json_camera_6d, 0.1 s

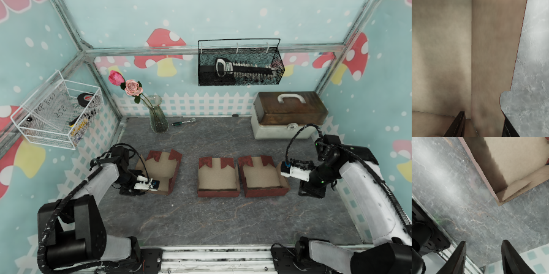R 358 192 653, -9 59 80, 49 -68 55, 40. L -286 225 773, 13 53 84, -11 85 -52, 35. Camera 797, 0 -62 -78
{"right": {"position": [0.358, 0.192, 0.653], "rotation": [-0.870, -0.439, 0.226, 0.486, -0.680, 0.549], "gripper": 0.040}, "left": {"position": [-0.286, 0.225, 0.773], "rotation": [0.986, 0.031, -0.167, -0.114, 0.848, -0.518], "gripper": 0.035}}

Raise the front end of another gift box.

{"right": {"position": [0.358, 0.192, 0.653], "rotation": [-0.870, -0.439, 0.226, 0.486, -0.680, 0.549], "gripper": 0.040}, "left": {"position": [-0.285, 0.219, 0.769], "rotation": [0.989, 0.017, -0.146, -0.105, 0.776, -0.622], "gripper": 0.025}}
